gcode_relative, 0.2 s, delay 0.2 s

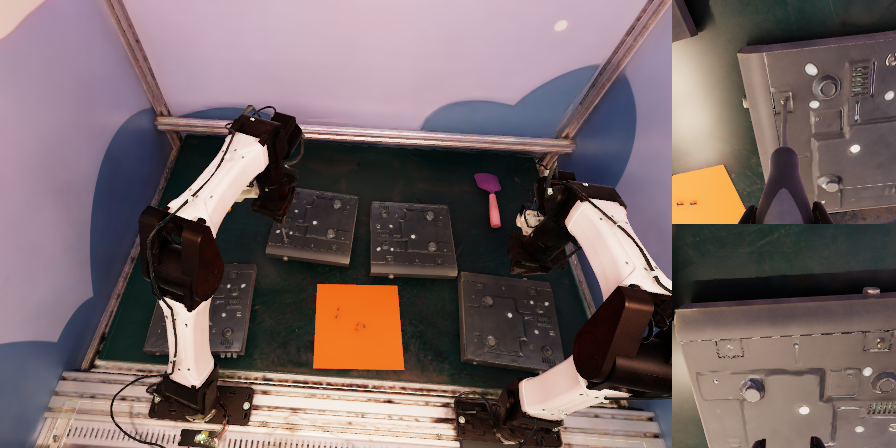R 285 -340 142, 0 0 -100, -12 -99 0, 20. L 373 184 165, 2 -3 -100, 98 -18 3, 26. Camera -92 43 851, 55 2 -84, 6 -100 2

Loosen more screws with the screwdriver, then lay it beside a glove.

T1 G91 G1 X0.0 Y0.0 Z0.0 A0.0 B0.0 C0.0 S19.8
T2 G91 G1 X-0.1 Y0.5 Z-2.4 A-0.1 B0.2 C-3.6 S0.0
